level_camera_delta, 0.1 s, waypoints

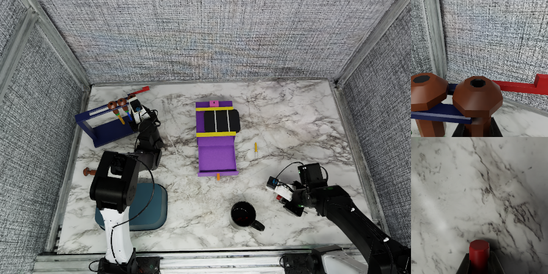R 278 900 186, -29 94 16, 49 0 87, 15. L -271 786 520, -48 -1 87, 87 -1 48, 19. Camera 914, 0 90 44, 100 0 0

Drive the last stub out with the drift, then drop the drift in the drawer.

R500500500501499500485 L482505493497497500481
